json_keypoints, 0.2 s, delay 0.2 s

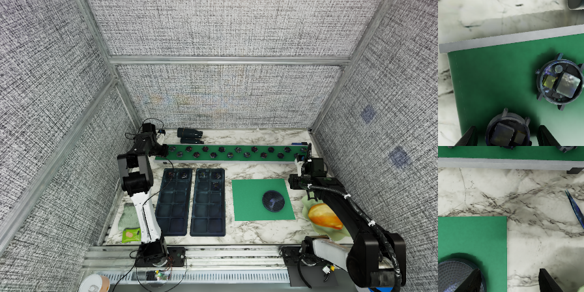R 297 -304 115, 55 0 -83, 0 -100 0, 52. L 516 388 46, 38 -7 -92, -15 -99 1, 52. Camera -131 69 885, 64 -1 -77, -1 -100 1
{"right": {"points": [231.0, -304.1, 215.1, 296.9, -268.5, 114.7, 297.1, -340.3, 115.1]}, "left": {"points": [470.5, 396.0, 157.1, 510.0, 352.3, 46.5, 521.2, 423.9, 45.9]}}

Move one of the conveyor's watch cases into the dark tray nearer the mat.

{"right": {"points": [231.0, -304.0, 215.1, 296.9, -268.4, 114.7, 297.1, -340.4, 115.1]}, "left": {"points": [471.7, 395.0, 156.1, 512.0, 351.5, 45.6, 523.1, 422.7, 45.2]}}
